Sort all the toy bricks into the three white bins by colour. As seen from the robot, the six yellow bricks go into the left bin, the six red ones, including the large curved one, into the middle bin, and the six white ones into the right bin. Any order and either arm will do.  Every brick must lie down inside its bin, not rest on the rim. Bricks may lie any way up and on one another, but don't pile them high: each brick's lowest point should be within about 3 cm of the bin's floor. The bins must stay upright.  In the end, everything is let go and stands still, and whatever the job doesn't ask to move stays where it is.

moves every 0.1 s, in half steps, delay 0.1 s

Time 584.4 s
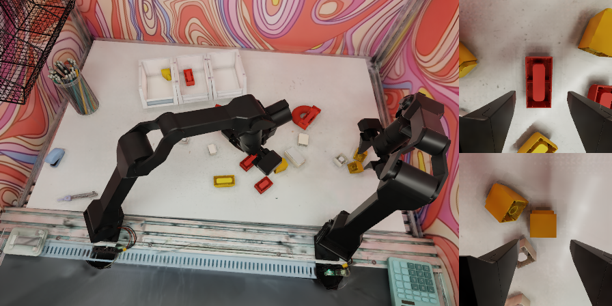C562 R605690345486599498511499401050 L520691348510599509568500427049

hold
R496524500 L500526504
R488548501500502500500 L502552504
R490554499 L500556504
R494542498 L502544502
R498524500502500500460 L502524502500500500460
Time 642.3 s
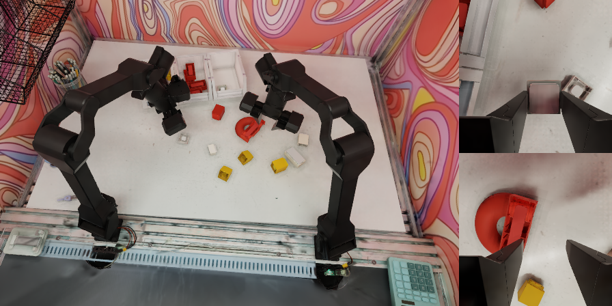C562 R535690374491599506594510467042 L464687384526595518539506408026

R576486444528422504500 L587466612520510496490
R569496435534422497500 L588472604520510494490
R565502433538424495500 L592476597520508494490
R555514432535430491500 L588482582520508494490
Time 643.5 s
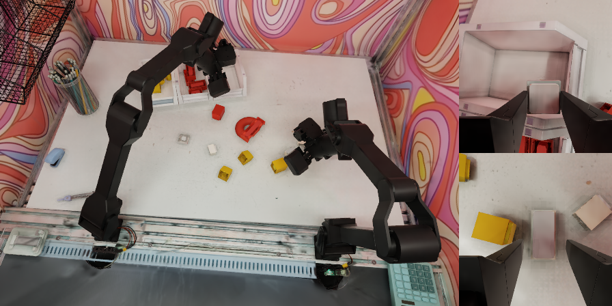C562 R558690351476592532579500561042 L497681419534587536529527408026

hold
hold
hold
R497524508 L500518500498500500490
R491548515 L502538500496502502490
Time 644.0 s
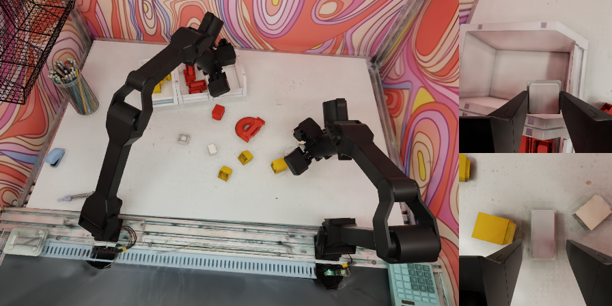C562 R558691351476592532579500561042 L497681419534587536529527408026

R489552513 L498542500494500502490
R493542511 L500532500
R496524504498500500460 L500516502498500502514
R498510502500500500460 L500506500498500502513
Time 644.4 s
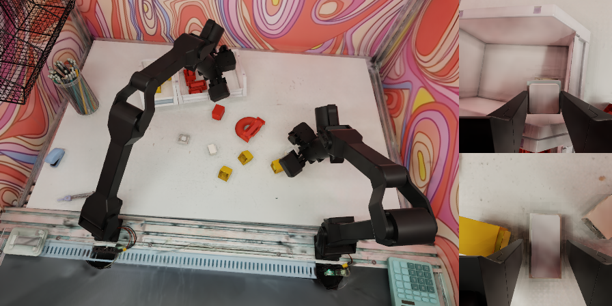C562 R557699354475592532579500561036 L497687419533588533528524407026

R500502500500500500471 L500500500500500500513
R500504498498498500473
R502502500498500500473
R500502500500500500473
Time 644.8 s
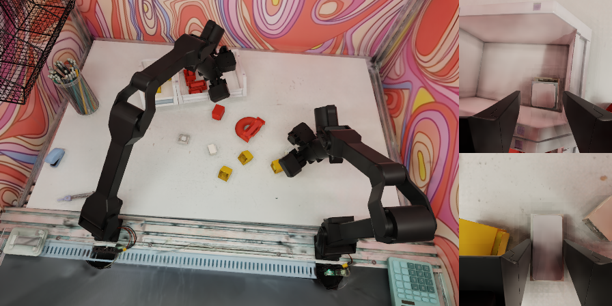C562 R556700354475591532579500561027 L497688419533588533528524407040

hold
hold
hold
hold
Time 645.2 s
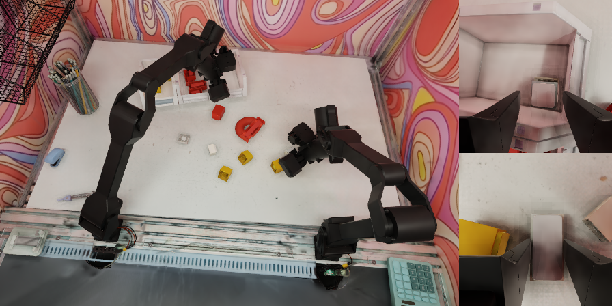C562 R556700354475591532579500561027 L497688419533588533528524407040

R500482502 L502488494
R498462504 L501470490498502502500
R487416543508492495490 L504468450494506506500
R478380578514484493490 L505468413493510511500
R462392613519478493490 L499486380489512515500
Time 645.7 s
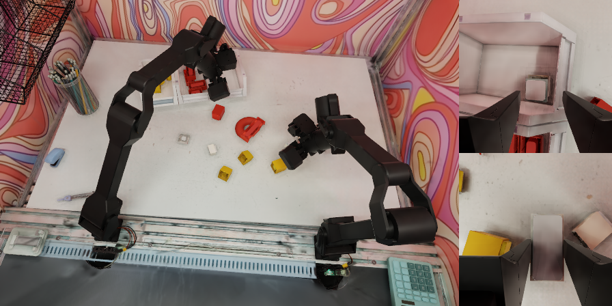C562 R555689359475591533577497564027 L497682413531590530526523406040

R452428630521476490490 L490492366487514517500
R442458635523476488490 L477500359487514519500
R436462633525474488490 L469502358489514519500
R430474630523476490490 L458508365491514519500
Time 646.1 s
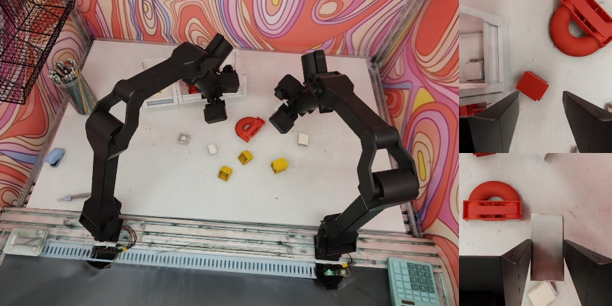C562 R546676381475588541566485573027 L496680390525595521515518403040

R421480624523476490490 L454512371491516519500
R415488617523476490490 L465510412493510513500
R410494611525476490490 L478506452496506506500
R408502603525476490490 L491504483
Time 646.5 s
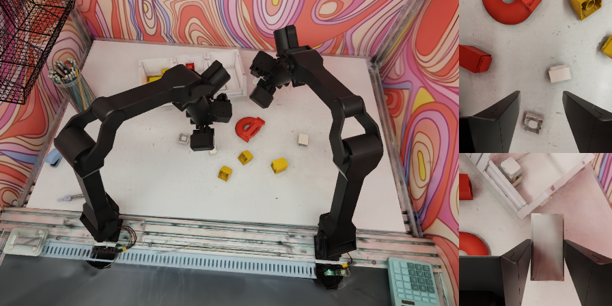C562 R528674409472581551549467580027 L487681365515598514503514401040

R405506595525478492490 L496502496
R404512582523480492490
R405516569521482492490
R435514545516488495490
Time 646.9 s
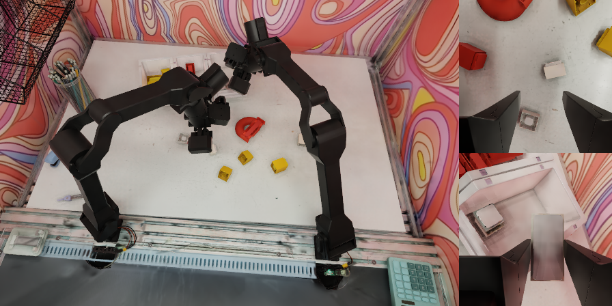C562 R511676425468575558536453580027 L487681363515598514502513401040

R464508523510492497490
R491504511
R496500504
hold
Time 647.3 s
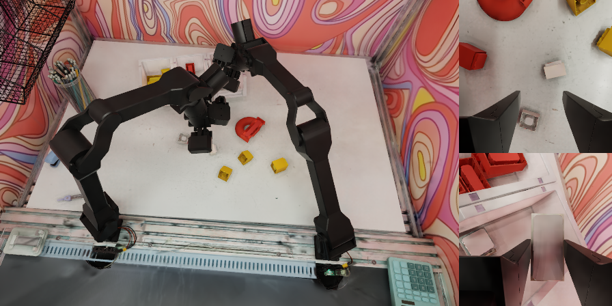C562 R502679431466571562530446579027 L487681363514598514502513401040

hold
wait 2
R502526500494500496490
R504552502490500495490
R504566502488500495490
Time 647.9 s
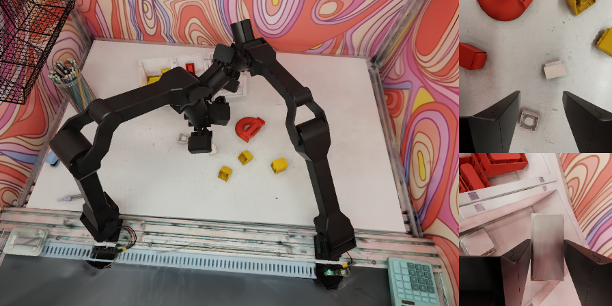C562 R502679431467572561530446579027 L487681363515598514502513401040

R502560502490500495490
R500540502492500497490
R500526500
R502510500498500498514
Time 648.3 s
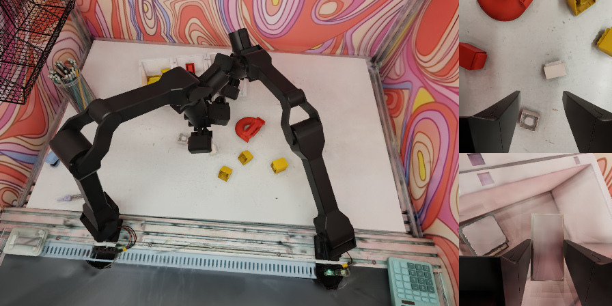C562 R503692431470578555528452583027 L487681363515598514502513401040

R502506500500500498513
R498498500500500500512
hold
hold
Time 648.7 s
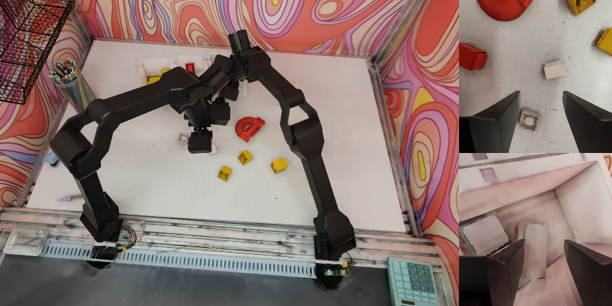C562 R502693431470578555527452583038 L487681363515598514502513401040

hold
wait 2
R502484500502500502500 L504488496500496500500
R504468498504502502500 L506476496500492500500
R527438488503514510511 L516486479498472498509
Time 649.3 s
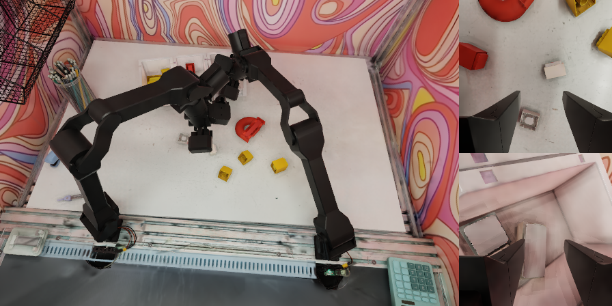C562 R503691431470578555527452583038 L487680363514598514504514401040

R550416478499524516511 L527502460496454494509
R583424462490540521500 L536522443493434490506
R600442448480550524500 L537532437493428488500
R607490432467556521500 L537538433495424486500
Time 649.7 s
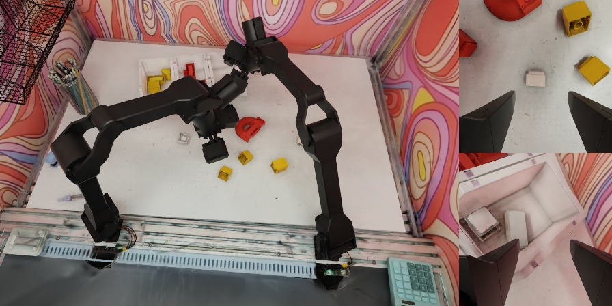C562 R514677426473576559549458577050 L492681355513598516538511408050

R609520426463558519500 L533536431495424484500
R604540416463558517500 L527534436497426482500
R601540410463560515500 L523530438497432482500
R597538402465562513500 L513520459499454488500
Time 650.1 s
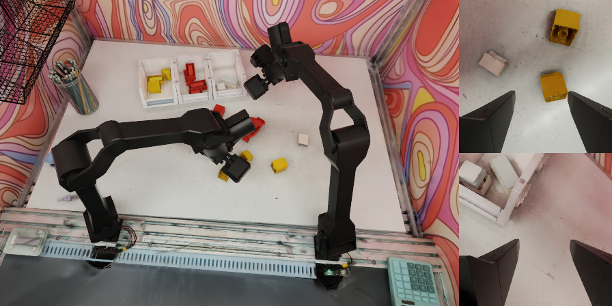C562 R535679410486587547580483557050 L499688341513597521579503439050

R592538397465562513500 L506510475499474492500
R586538389467564511500 L499504492500490498500
R581536384469564508500 L500502496
R569534382470562506500
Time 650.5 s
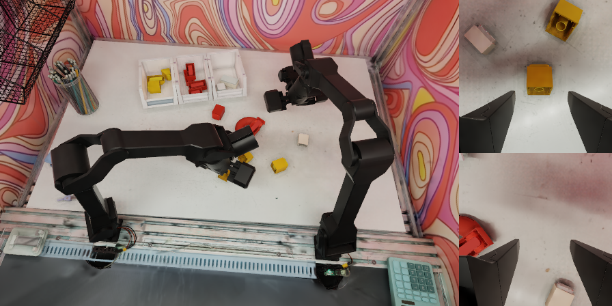C562 R554685389496596529598498519050 L500690337513596524589499454050

R566532387472558504500
R542520423482540503500
R523512456490522501500
R509504483498508500500
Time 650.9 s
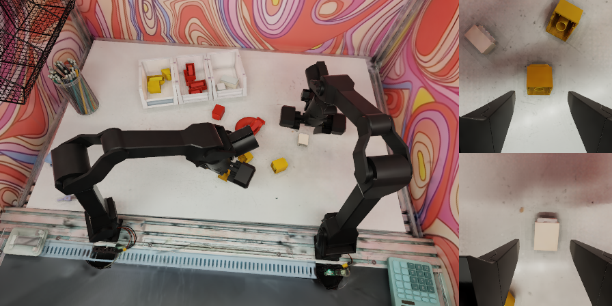C562 R565690370502599514599500485050 L500690337513596523589499454050

R504502494
hold
hold
hold
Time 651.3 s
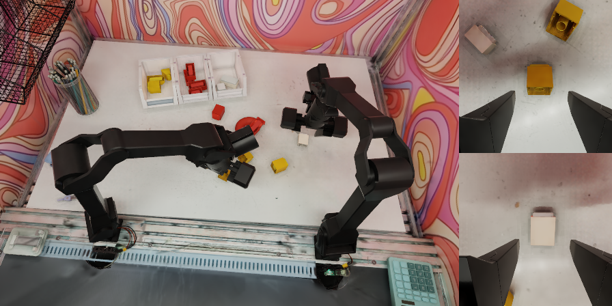C562 R565690369502599513599500483050 L500690337513596523589500454050

R500520504 L502526506
R498542506 L505550512
R500554504 L505554512
R500550504 L505542508
R500540502 L502524504500500500460
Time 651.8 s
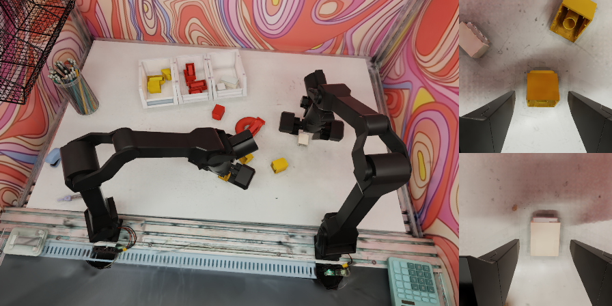C562 R565698370502599514599500483050 L500698339513596524589500454050

R500528502 L500510500500500500460
R498516502498500500460 L500502500500498500465
R500508500498500500460 L500500500500500500473
R500502500500500500465 L502500500500500498473
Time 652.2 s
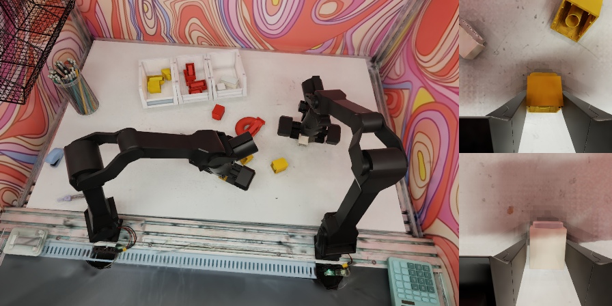C562 R565703370502599513599500483031 L501700339513596524589500454027

R500500498500500500473 L502500498500500500473
R500502498500500500473
R500502498500500500473
hold
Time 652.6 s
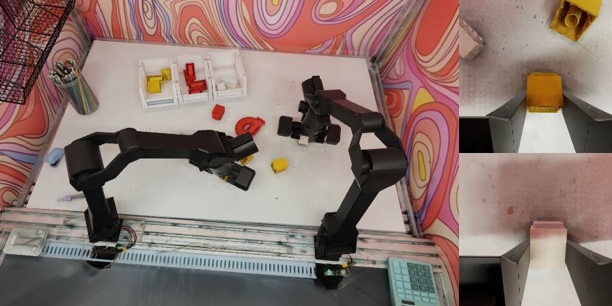C562 R565703370502599513599500483027 L501700339513596524589500454027

hold
hold
R498484502 L498484502
R498468504500502500490 L498468506500502500490
R485428539510514503490 L498430532498512500490
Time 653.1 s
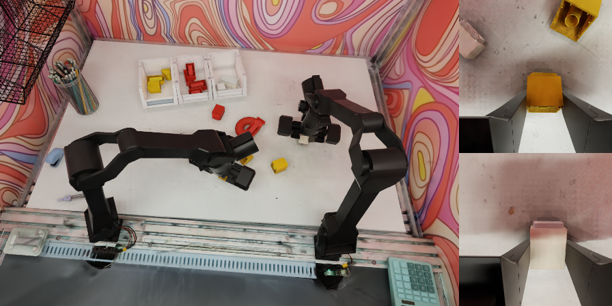C562 R565701370502599513598500483027 L501699339512596524589500454027

R471398568516526505490 L496404556496522502490
R452410602527540510490 L489420589498534502490
R439442615529546514490 L484452604498540502490
R425466620532548522490 L471478617500542502490
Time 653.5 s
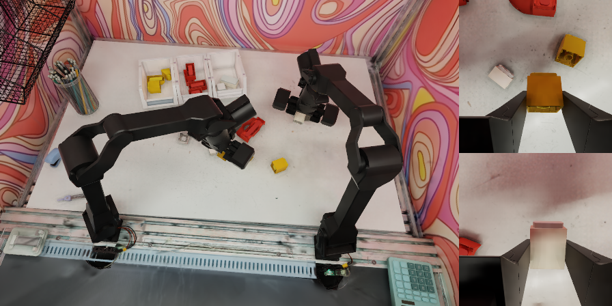C562 R558686385502597524593507464027 L500684352515597519580499440027

R421468616532548524490 L465480617500542500490
R414472609530548528490 L451484616504542498490
R410470603528546532490 L445482617506544496490
R405470595529544538490 L431482616510542495490
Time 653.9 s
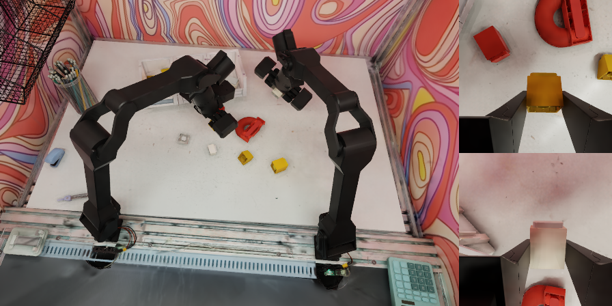C562 R544682405499591541576527441027 L493681373520597514562498421027

R400472588527544540490 L422480614514542493490
R396472580525542544490 L410482607517542493490
R393474572524540546490 L404482604519542493490
R402486556517534545490 L391482597522540494490
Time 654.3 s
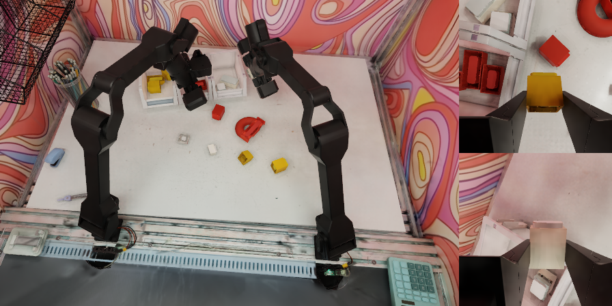C562 R521678424491579560540558429027 L476677398531594514533504406027

R413500545513530541490 L385480593526538496490
R446512526506518526490 L387496577526534498490
R475514514501508510490 L393506564526530498490
R494510504 L433516537516520499490
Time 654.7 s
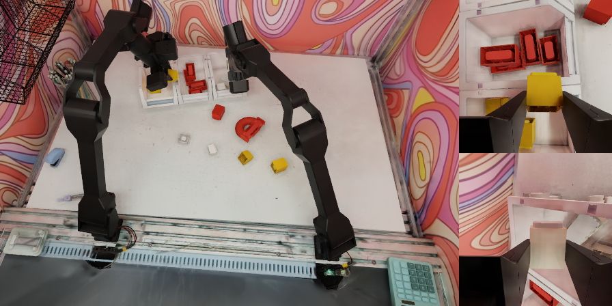C562 R506679432486573567513569429027 L453675416539590521508519402027

L467518517508510499490
L496512504
R500494502
R502494502
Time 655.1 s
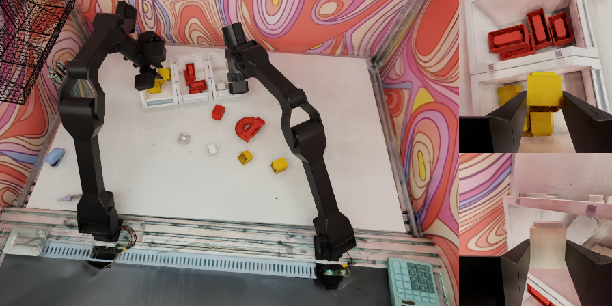C562 R506681432486573567513568428027 L447678419541588523502524403027

R498492500
hold
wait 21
R500524502496500498490 L498532500
R500546502494500496490 L498566500
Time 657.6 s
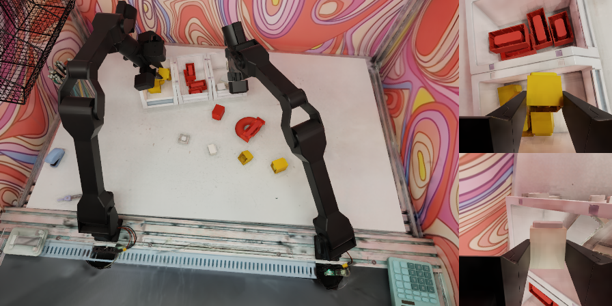C562 R505680432486573567513569428027 L447679419541588523502524403027

R502556502492500497490 L500580500
R498558500492500497490 L502574502
R500538500 L500552502
R500526500496500498490 L500534500
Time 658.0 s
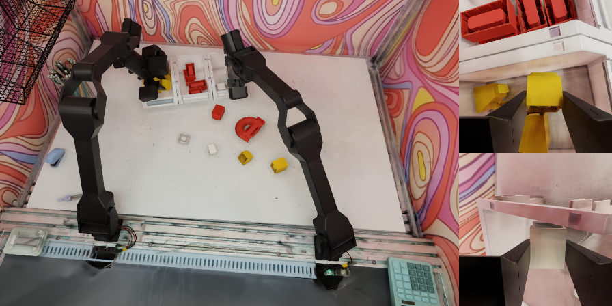C562 R506689432488576564515565425027 L447692419541588523502524403027

R500514500498500500514 L500514500500500500514
R500504502500500500513 L498508500500498500513
R500506500498500500512 L500502502500500500512
R500500500
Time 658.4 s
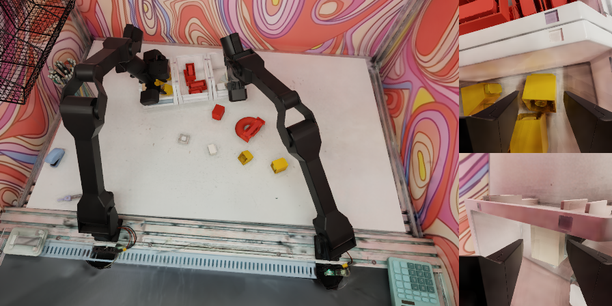C562 R506693432488577563515564425040 L447696419541588523502524403041

hold
hold
hold
hold
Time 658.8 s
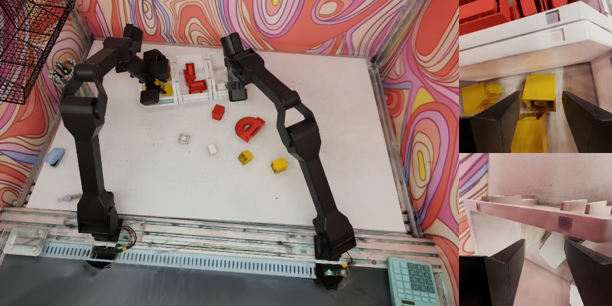C562 R506693432488577562515564424038 L447696419541588523502524403039

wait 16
R500484498504500500500 L500482498
R498468498506500502500 L500464498
R508432497510500505500 L508426495498498500510
R518404495515502507500 L516398493498498500510
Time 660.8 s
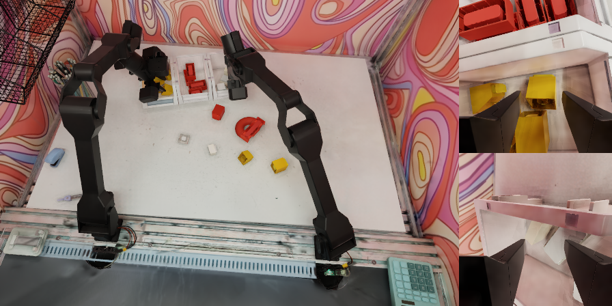C562 R506689432487575564514566426038 L447691419541588522502524403041

R555420482504506504500 L556406476490492501505
R588452469492508501500 L593430459480484502500
R613494453480510498500 L622478443474480502500
R620514445476512496500 L625512434474476504500
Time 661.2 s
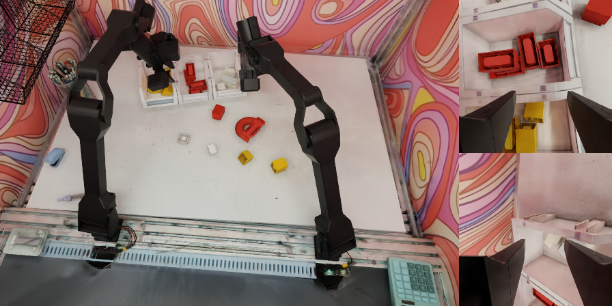C562 R519675428489575566509566426038 L461675413538591517509515401049

R615524433472512498500 L622532423477476508500
R613524425472512498500 L618530417479476510500
R606522416472512500500 L609528409481476509500
R599524410472512502500 L603528406483474511500
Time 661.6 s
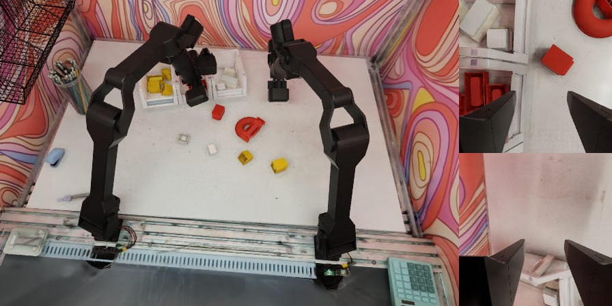C562 R542678415495586551503551414038 L485680397530595508524501403049

R587524407472512504500 L593526399487472511500
R577520408474512504500 L588524395489474511500
R549512436484508503500 L580524390493474511500
R527510462490504503500 L572524388495474512500
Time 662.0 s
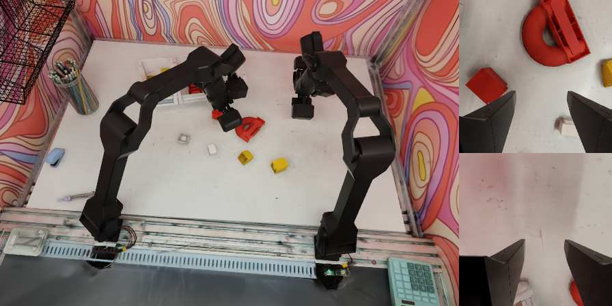C562 R559681397497593536494535407038 L503685377521598505541495409049

R509502485 L560524389497474510500
R502500496 L552520394499476508500
L530516425498484506500
L517506459500490504500
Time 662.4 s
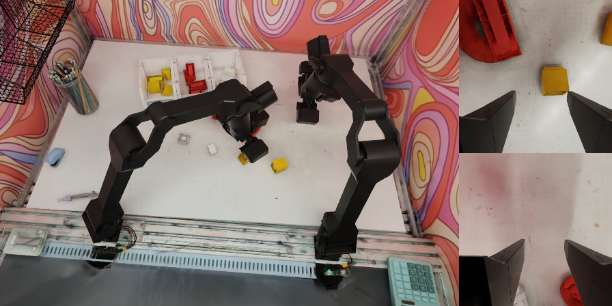C562 R561681394496594533493533406038 L515690355513599506556498417049

L503502488
hold
hold
hold
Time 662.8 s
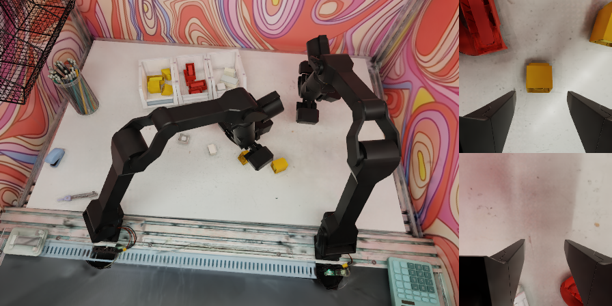C562 R561681394496594533493533406038 L516690352511599507559499419049

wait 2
L502526502
L504548504
L504552504
L504542502
L504522502500500500460
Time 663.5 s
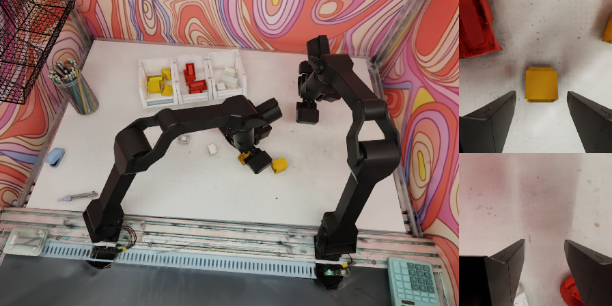C562 R561681394496594533493533406038 L516697352511599507559499419049

L500510502500500500460
L500502500500500500466
L500502500500500500473
L500502500500500500473
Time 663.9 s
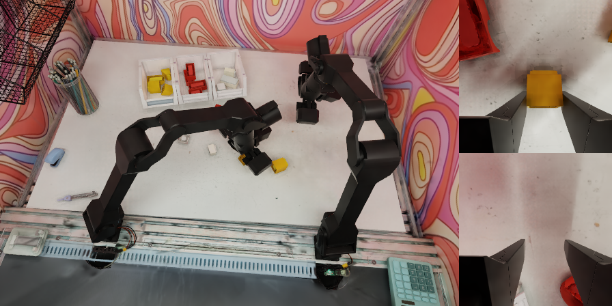C562 R561681394496594533493533406038 L517700353511599507559499419027

L500502500500500500473
hold
R500486498500498498500 L498484502
R498474496500494496500 L498468504
R489478485499468488511 L489430535504504498490
R482490473496442480511 L479402564508508495490
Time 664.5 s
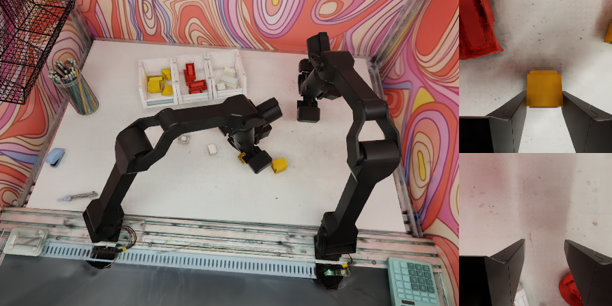C562 R560678393496594533498533406041 L516696354511599507558499419027

R477506464494422474500 L463418593512512495490
R475510460494414472500 L452454608512514495490
R473514458496410472500 L441476615514514497490
R475514458496410472500 L435478615514512497490
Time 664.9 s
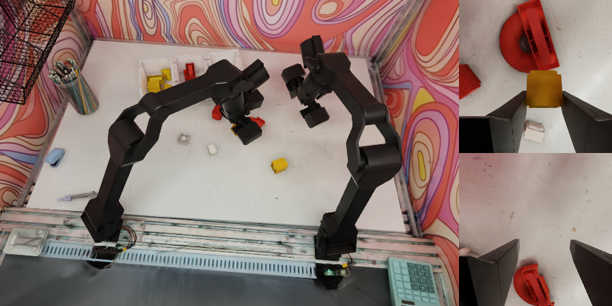C562 R556679386495596528551526418050 L509683373515598513552503414027

R477516458496410474500 L428480610516514499490
R479516457494410474500 L422480606516514501490
R481514455494408476500 L414480603518512501490
R481512455494408478500 L407478601518512503490
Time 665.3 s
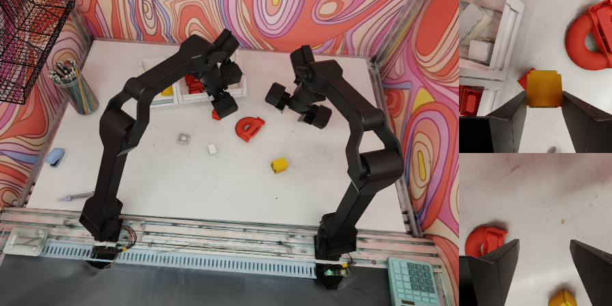C562 R551682378495598521593512466050 L494679395517596521543511411027

R483514455494408480500 L399478594518514505490
R482514453494408480500 L395476590519514507490
R484514453497408482500 L386478583519512509490
R486514453495406482500 L382476579519512509490
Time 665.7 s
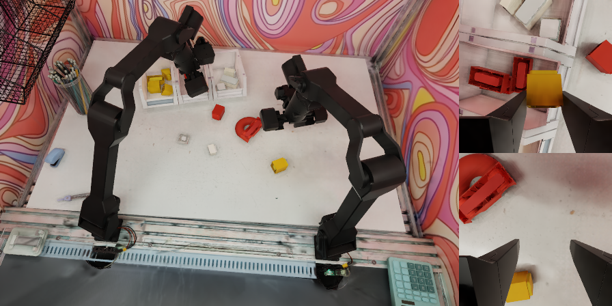C562 R547684369496599515596500529050 L473675413517594530535523409027

R489514455495408484500 L375480572517510511490
R489514455495408486500 L371480566517510513490
R490514453495406488500 L382508553511510515490
R493512454495406488500 L395534542503510514490
